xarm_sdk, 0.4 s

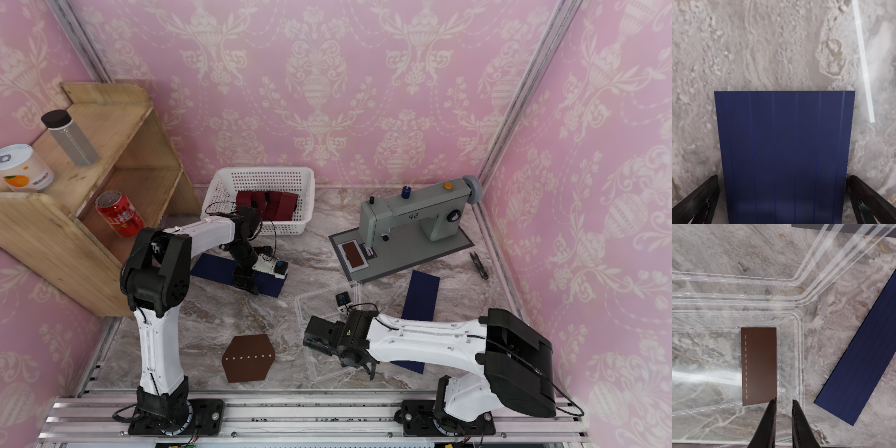R 147 -115 89, 42 -14 -90, 25 -93 26, 13. L 362 172 14, -7 -23 -97, -96 27 0, 94. Camera -128 -55 867, 63 0 -77, 0 -100 0
right.set_servo_cartesian([147.4, -115.3, 89.0, 163.7, -20.6, 20.9])
right.set_gripper_position(114)
left.set_servo_cartesian([361.9, 172.0, 14.4, 179.8, -13.9, -105.9])
left.set_gripper_position(845)

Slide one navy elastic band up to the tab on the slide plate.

right.set_servo_cartesian([147.5, -115.3, 89.1, 163.7, -20.7, 20.9])
right.set_gripper_position(109)
left.set_servo_cartesian([361.0, 172.9, 10.3, 179.3, -14.0, -105.4])
left.set_gripper_position(783)
